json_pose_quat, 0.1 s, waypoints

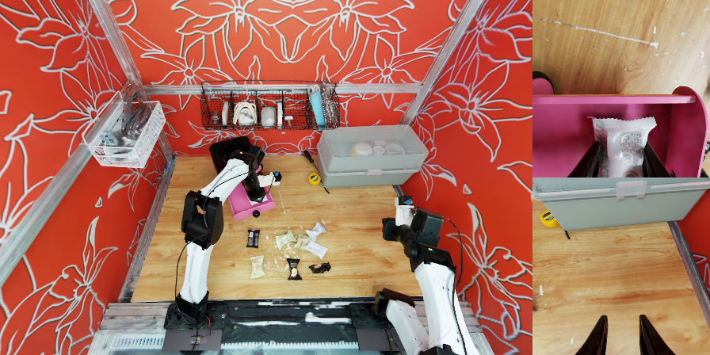R 264 -362 164, 77 -8 -64, -10 -100 0, 31. L 413 105 106, 8 -20 -98, -93 -36 0, 34. Camera -122 69 874, 64 0 -77, 0 -100 -1
{"right": {"position": [0.264, -0.362, 0.164], "rotation": [0.022, 0.903, -0.042, 0.426], "gripper": 0.031}, "left": {"position": [0.413, 0.105, 0.106], "rotation": [0.062, 0.818, -0.564, 0.090], "gripper": 0.034}}

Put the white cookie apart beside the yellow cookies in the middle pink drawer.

{"right": {"position": [0.264, -0.361, 0.164], "rotation": [0.024, 0.905, -0.045, 0.421], "gripper": 0.030}, "left": {"position": [0.414, 0.107, 0.099], "rotation": [0.057, 0.820, -0.563, 0.084], "gripper": 0.033}}
